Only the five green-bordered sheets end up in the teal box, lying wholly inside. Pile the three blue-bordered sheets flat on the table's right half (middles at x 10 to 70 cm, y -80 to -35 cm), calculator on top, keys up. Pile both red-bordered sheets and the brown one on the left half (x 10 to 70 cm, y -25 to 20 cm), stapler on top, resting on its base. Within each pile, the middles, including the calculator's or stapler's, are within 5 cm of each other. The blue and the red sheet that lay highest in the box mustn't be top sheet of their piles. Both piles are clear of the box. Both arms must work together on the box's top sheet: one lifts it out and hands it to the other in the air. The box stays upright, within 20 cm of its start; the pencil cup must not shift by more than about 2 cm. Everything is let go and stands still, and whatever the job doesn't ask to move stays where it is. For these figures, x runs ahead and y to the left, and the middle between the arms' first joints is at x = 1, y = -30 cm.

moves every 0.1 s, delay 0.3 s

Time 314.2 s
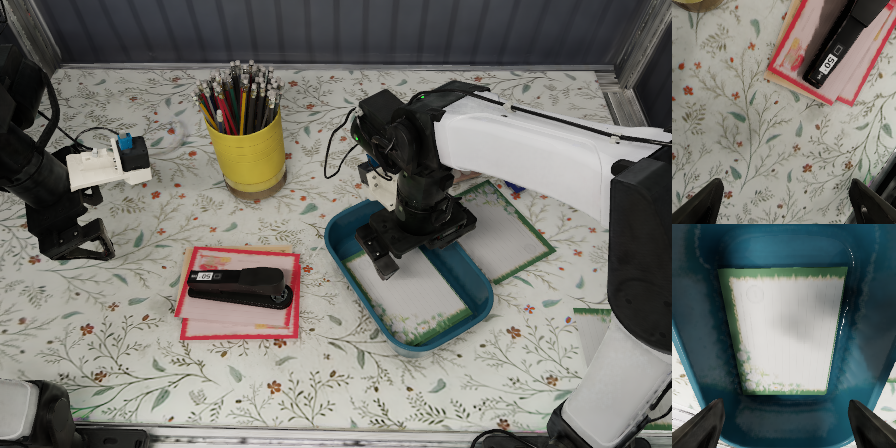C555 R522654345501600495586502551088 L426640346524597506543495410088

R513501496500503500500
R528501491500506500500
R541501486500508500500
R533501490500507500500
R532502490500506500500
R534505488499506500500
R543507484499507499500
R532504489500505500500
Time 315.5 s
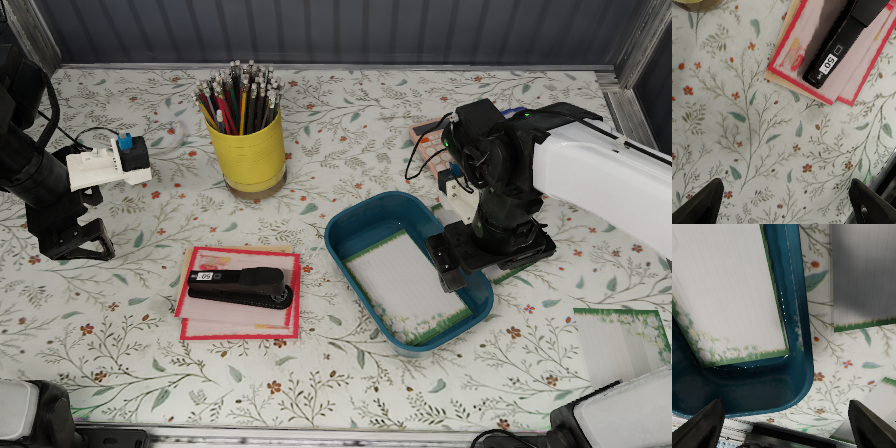C555 R545653337499600497594502534088 L426640346524597506543495410088

R534506484497503499500
R542507481497505500500
R531505484498503500500
R529505484498501500500
R530506483497501500500
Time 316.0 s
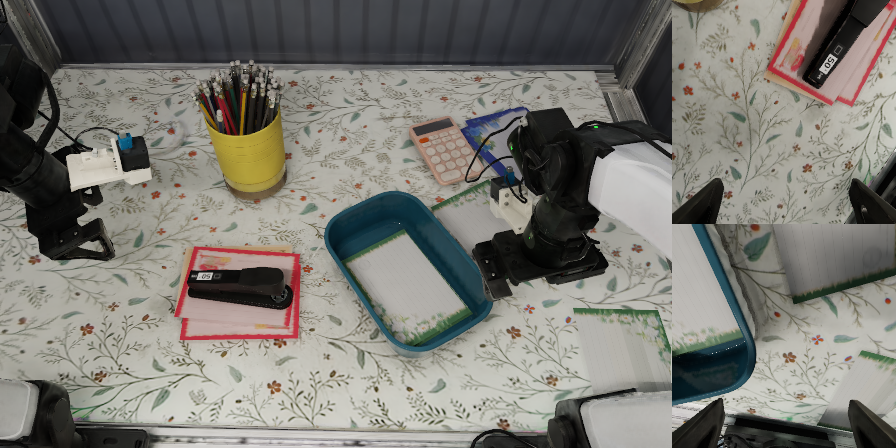C555 R560653333499600497597501523088 L426640346524597506543495410088

R540507480497504500500
R528507483497502500500
R527507483497500501500
R529507483497501501500
R536507481497504501500
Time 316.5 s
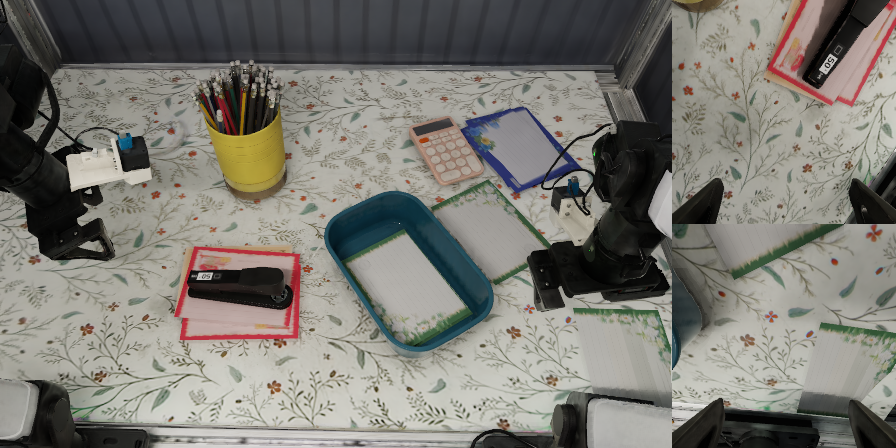C555 R575652328499600498599501511088 L426640346524597506543495410088

R525506484497501501500
R519507487497498502500
R516507488498498502500
R517507489498500502500
R515507491498500502500
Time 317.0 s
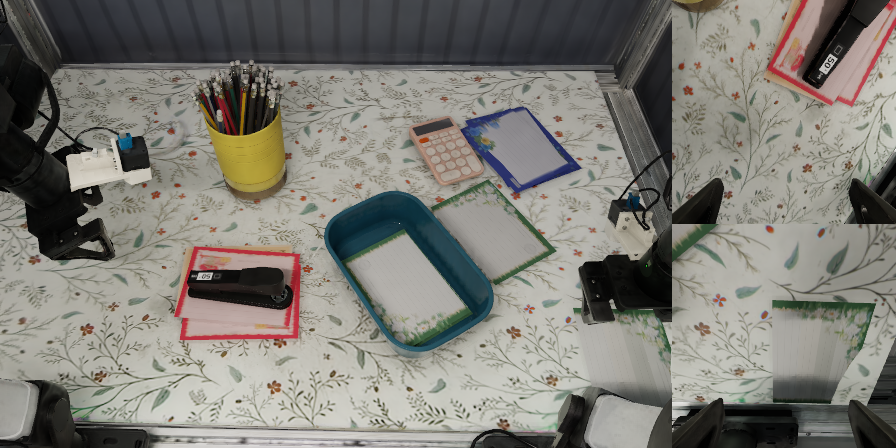C555 R588653323500600498600500502088 L426640346524597506543495410088

R511507493498499502500
R509506495498498502500
R508505496499499502500
R509505497
R509504498
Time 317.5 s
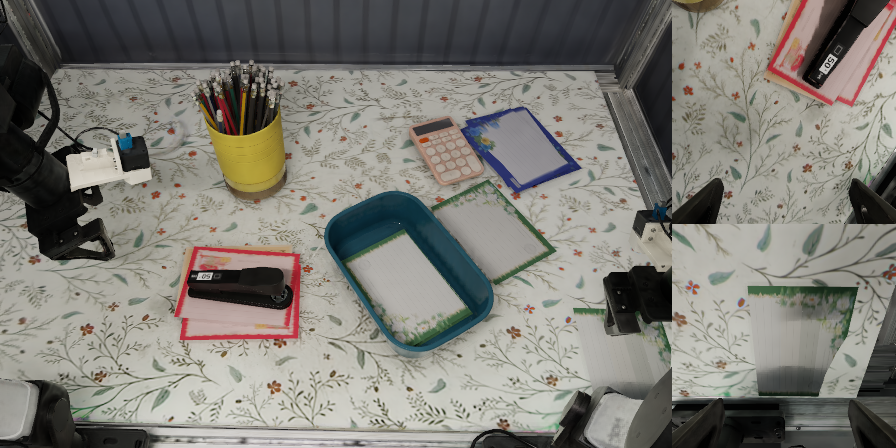C555 R594653320499600496600501499088 L426640346524597506543495410088

R509504499500500502500
R507503500
R504503501
R501503502
R501503503
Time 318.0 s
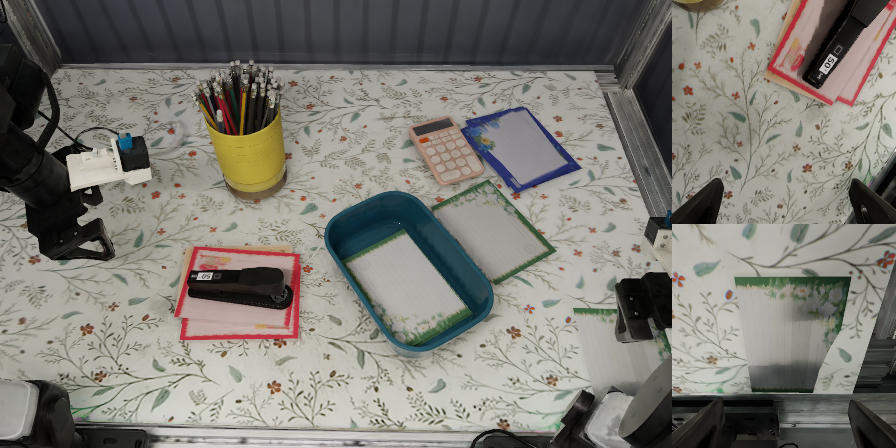C555 R597654318498600495600502497088 L426640346524597506543495410088

R501503502
R501503502
R500502502
R500501502
hold
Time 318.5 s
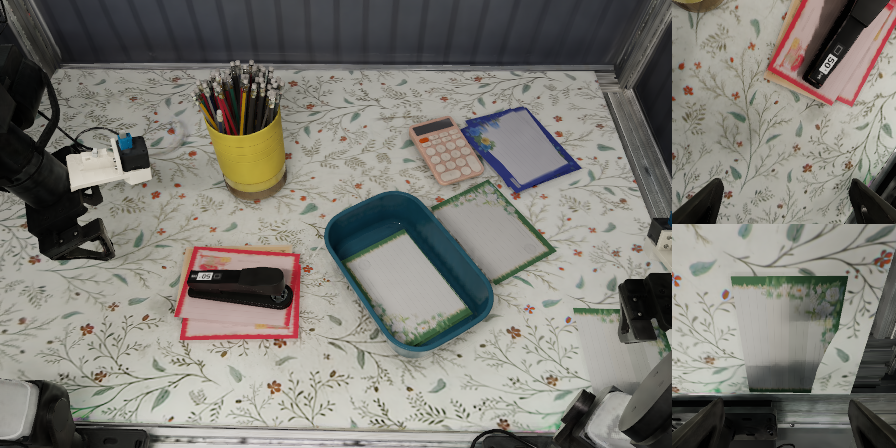C555 R597654318498600495600502498088 L426640346524597506543495410088

hold
hold
hold
R500515499
R501530497
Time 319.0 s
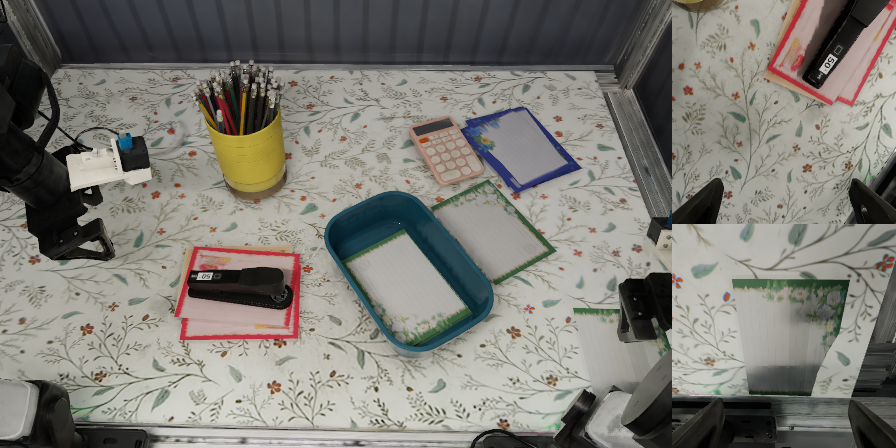C555 R598654318497600496600503498088 L426640346524597506543495410088

R500538496
R499540495
R502533499
R503529500501501498500
R503525500
R501521499
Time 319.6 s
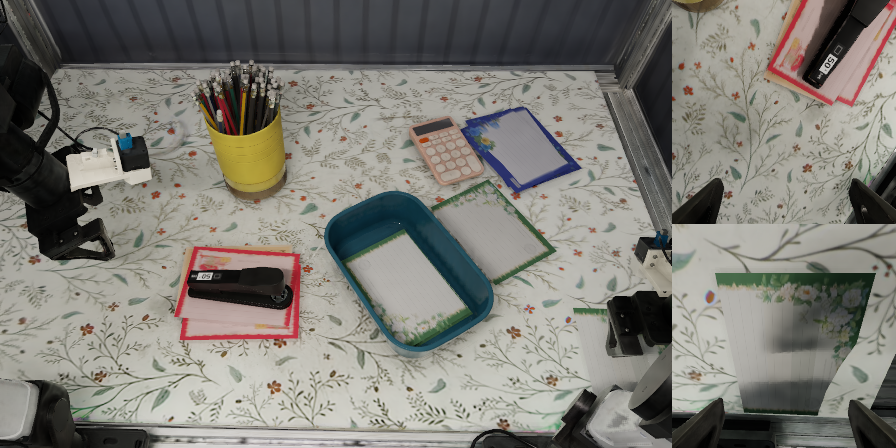C555 R597665317495600495600504498088 L426640346524597506543495410088

R500518498
R500514498
R499512497
R498511496
R497510495
